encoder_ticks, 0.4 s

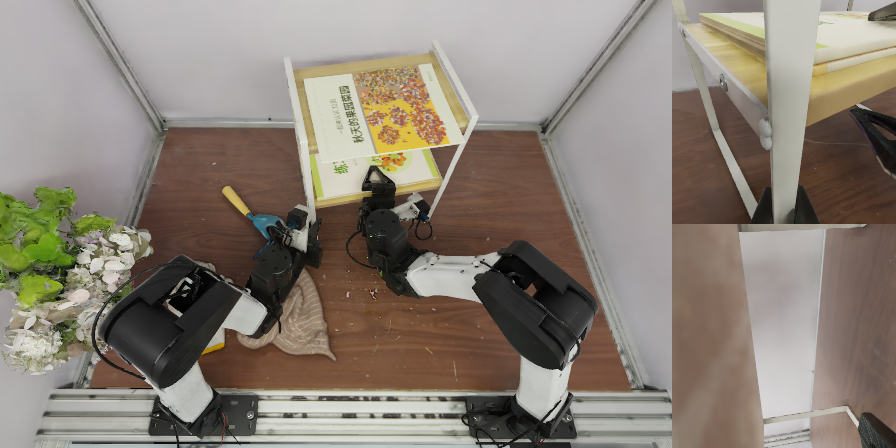R joints 43 118 59 50 39 97, 452 -24 129, 99 6 -15, -15 1 -99, 93. L joints -32 106 25 71 -9 -2, 377 102 94, 91 -39 -17, -39 -92 1, 11. Camera 9 58 769, 47 0 -88, 1 -100 1
2542,3389,2715,2618,2496,3154,93,1682,3250,2331,2858,1949,2029,11

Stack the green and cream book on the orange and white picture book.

2595,3340,2619,2560,2542,3177,92,1682,3250,2331,2858,1949,2029,5
